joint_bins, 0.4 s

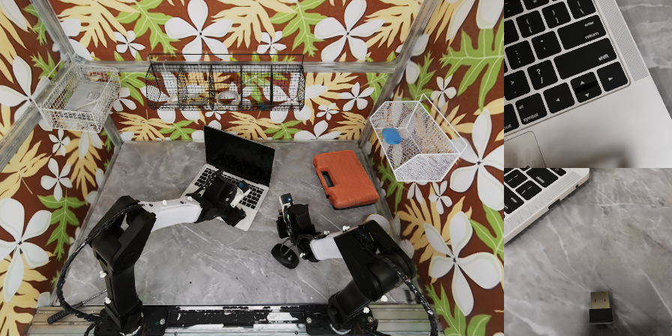R joints 24 91 23 30 4 5, 331 -166 28, 74 24 -63, 31 -95 0, 29. L joints -38 110 64 -8 6 6, 353 4 40, 38 -45 -81, -74 -68 3, 65. Camera -119 -42 885, 62 -1 -78, -1 -100 0

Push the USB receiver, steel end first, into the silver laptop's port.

124 129 127 130 125 126 75 127 134 140 117 123 123 179
